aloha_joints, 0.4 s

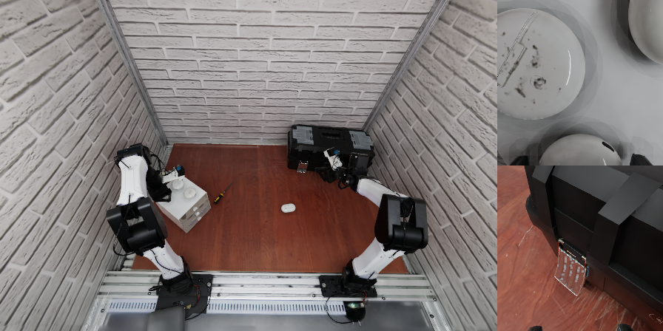R joints -8 98 61 0 -36 -24, 468 -275 139, 71 48 -52, 55 -83 -2, 43. L joints 24 99 93 -84 7 79, 299 413 165, 5 -11 -99, -83 -56 2, 61. Camera -121 81 877, 63 -1 -78, 0 -100 2
[0.425, 1.728, 1.624, -1.458, 0.124, 1.385, 0.69, -0.140, 1.718, 1.063, -0.004, -0.629, -0.411, 0.49]

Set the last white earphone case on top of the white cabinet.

[0.420, 1.698, 1.649, -1.495, 0.122, 1.382, 0.69, -0.140, 1.718, 1.063, -0.004, -0.629, -0.411, 0.50]
